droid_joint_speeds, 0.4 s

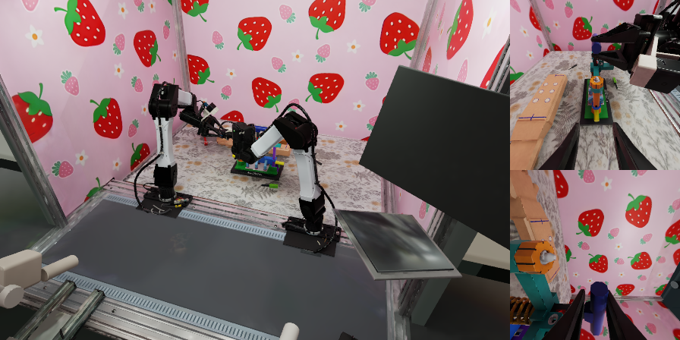R joints 68 105 54 51 66 -91, 304 36 221, 100 3 0, 0 2 100, 29. L joints 7 107 77 -80 69 111, 309 188 177, 0 -94 -33, -100 0 0, 44. Camera -871 -350 872, 78 25 -58, 30 -95 0

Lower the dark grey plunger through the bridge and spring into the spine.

[-0.02, 0.00, 0.00, 0.00, -0.01, -0.01, 0.69, 0.00, 0.00, 0.00, 0.00, 0.00, 0.00, 0.53]
